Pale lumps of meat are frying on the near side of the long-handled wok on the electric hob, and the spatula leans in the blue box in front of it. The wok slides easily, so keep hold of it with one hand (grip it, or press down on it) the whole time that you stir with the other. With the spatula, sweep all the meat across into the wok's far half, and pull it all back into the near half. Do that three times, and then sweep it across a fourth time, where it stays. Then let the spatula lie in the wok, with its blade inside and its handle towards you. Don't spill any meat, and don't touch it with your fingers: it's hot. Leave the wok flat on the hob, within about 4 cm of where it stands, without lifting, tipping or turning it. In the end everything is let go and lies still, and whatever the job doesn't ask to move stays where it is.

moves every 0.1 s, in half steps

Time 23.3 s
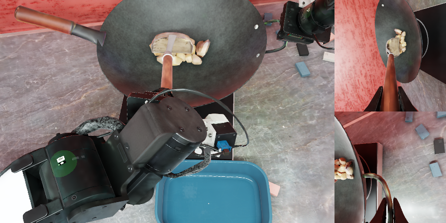C560 R554639377475587542595531492008 L490605320515547587489588454020

R496498504 L496452498509502489490
R494498504 L498468498505502492490
R494498502 L500470498505504492490
R494498504 L500470498505504492490
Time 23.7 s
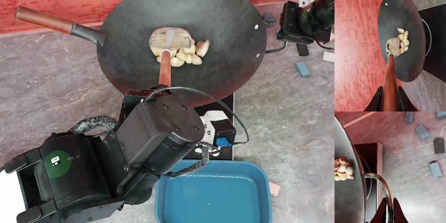C560 R554639377475588542595531492008 L490604320515546588490589455020

R496498504 L502470498505504492490
R494498504 L504474498503502492490
R494498504 L506482500502502494490
R494498504 L506494500
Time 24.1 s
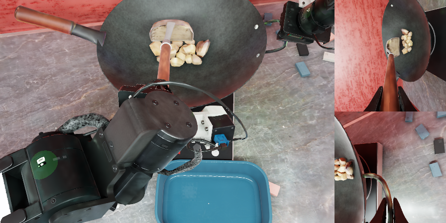C560 R554639377475588542595531492008 L489600319517544588492590457020

R494498504 L504504500
R494498504 L504504500
R494498504 L504506500
R496498504 L504506500
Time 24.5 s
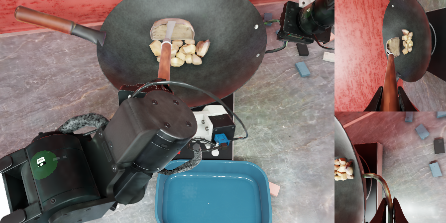C560 R554639377475588542595531492008 L490599319517543589492590458020

R496498504 L502506500
R494498504 L502508498
R494498504 L502508498
R494498504 L500508500
R496498504 L500508500
R494498504 L500506500
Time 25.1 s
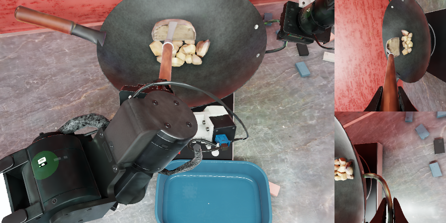C560 R554639377475588542595531492008 L490600319518543588492590457020

R494498504
R494498504
R494498504
R494498504 L510500523501490514490
R494498504 L523498546502480528490
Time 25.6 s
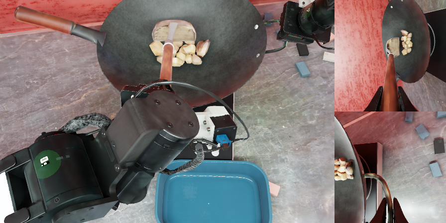C560 R554639377475588542595531492008 L490600320518544588492590457020

R496498504 L533504571500474532490
R496498504 L530512580500472530490
R494498504 L512520583498470528490
R494498504 L497512564498474522490
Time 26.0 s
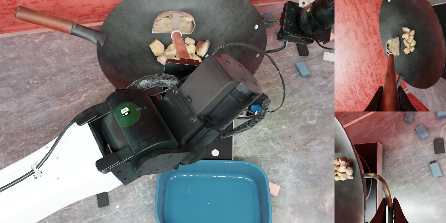C560 R554639377475588542595531492008 L500603332502547588484587454020

R494498504 L501510564497476516490
R494498504 L505514565493478510490
R494498504 L511518573493478508490
R494498504 L503538546490482505490
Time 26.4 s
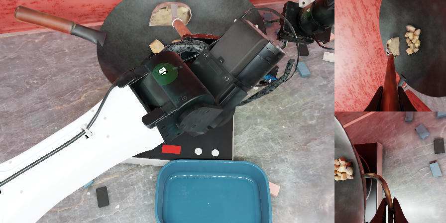C560 R554639377475588542595531492008 L504605343494549587486586451020

R494498504 L493554514486490501490
R494498504 L490558469482496501490
R496498504 L492560443482500501490
R496498504 L492534447488500499490
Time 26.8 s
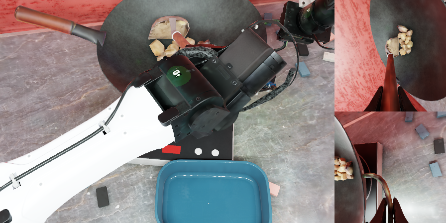C560 R554639377475588542595531492008 L504612341492553584488583446020

R494498504 L489538437484500501490
R494498504 L494546423480502500490
R496498504 L493558403474506502490
R496498506 L495556409472508502490
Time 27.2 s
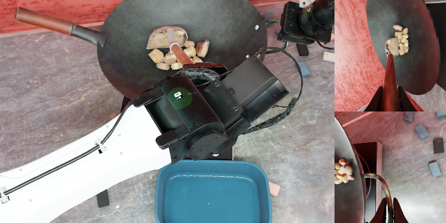C560 R554639377475588541595530492008 L503614335491553585490584447020

R496498506 L498550400468508500490
R496498506 L498546394466508499490
R496498506 L499544386466508499490
R496498506 L503534376464512497490
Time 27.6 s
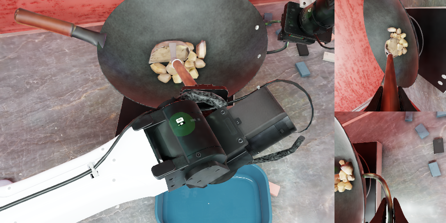C560 R554639377475588541595530493008 L503614325493555584492583445020

R496498506 L506528372462512495490
R495498508 L505528386462512497490
R495498508 L509528408464512497490
R495498508 L514530425466512499490
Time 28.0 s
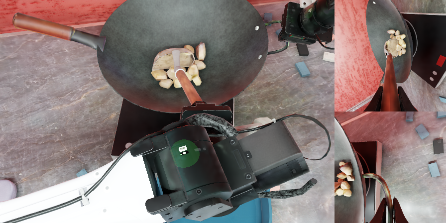C560 R555639376475588541595530494007 L504611315496554584495584446020

R495498508 L507512460484510499490
R495498508 L501490488500508502490
R495498508 L491460489511514493490
R495498508 L481426489519520481490
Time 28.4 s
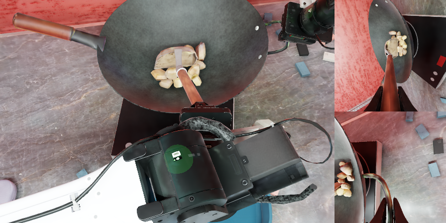C560 R555639376475588541595530494007 L504609314500552585494585448020

R496498506 L477410514521524467490
R496498506 L482402547519524455490
R496498506 L488424575515520455490
R496498506 L493452592511518461490
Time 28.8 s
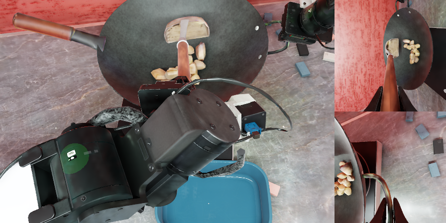C560 R555639376475588541595530494007 L498596318518544588508589454020

R496498506 L506472575508520469490
R496498506 L511490569506522470490
R496498506 L509498567504520468490
R496498506 L498502574505518466490
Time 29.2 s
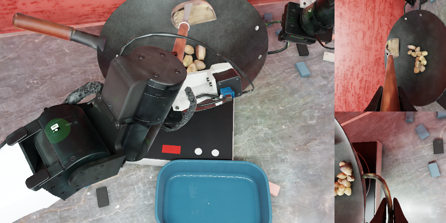C560 R555639377475588541595530494007 L494599333528541587518587454020

R496498506 L502496558506516470490
R498498506 L502502550502514476490
R498498504 L501510546500512480490
R498498504 L492524554495508482490
